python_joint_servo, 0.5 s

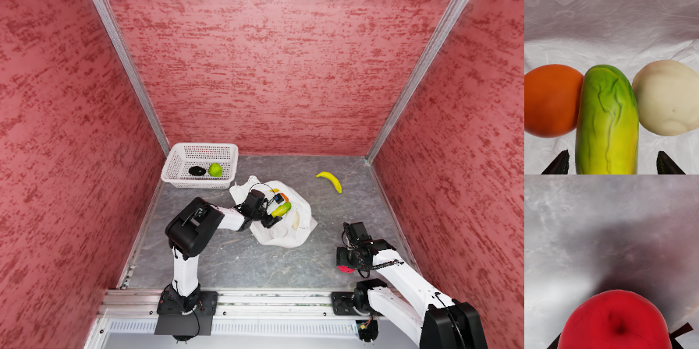R joints 10 54 21 -47 3 21, 146 -290 22, 18 -3 -98, -19 -98 0, 57. L joints -36 111 51 21 19 18, 347 -17 48, 40 -69 -60, -88 -47 -5, 61. Camera -125 56 883, 64 -1 -77, 0 -100 1
right.servo_j([0.180, 0.945, 0.373, -0.826, 0.053, 0.361])
right.gripper.move(0.057)
left.servo_j([-0.625, 1.933, 0.892, 0.365, 0.326, 0.311])
left.gripper.move(0.061)

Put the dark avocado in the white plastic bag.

right.servo_j([0.435, 0.782, 0.569, -1.131, 0.133, 0.555])
right.gripper.move(0.016)
left.servo_j([-0.506, 1.455, 0.789, -0.124, 0.417, 0.406])
